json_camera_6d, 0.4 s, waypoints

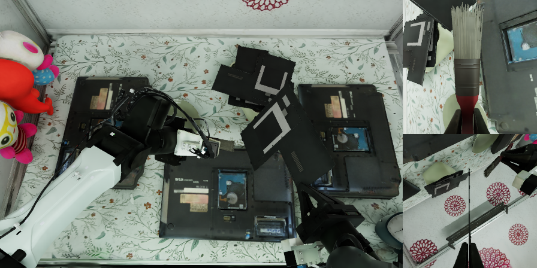R 188 104 555, -33 -62 71, -85 -14 -51, 1. L -20 12 714, 57 -1 82, -15 98 11, 12. Camera 821, 0 -39 -92
{"right": {"position": [0.188, 0.104, 0.555], "rotation": [-0.419, 0.772, 0.478, -0.847, -0.144, -0.512], "gripper": 0.001}, "left": {"position": [-0.020, 0.012, 0.714], "rotation": [0.807, 0.186, -0.560, -0.147, 0.982, 0.114], "gripper": 0.012}}

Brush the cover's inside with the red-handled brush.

{"right": {"position": [0.189, 0.104, 0.555], "rotation": [-0.421, 0.771, 0.478, -0.847, -0.146, -0.511], "gripper": 0.000}, "left": {"position": [-0.022, 0.022, 0.710], "rotation": [0.790, 0.203, -0.578, -0.172, 0.979, 0.109], "gripper": 0.000}}
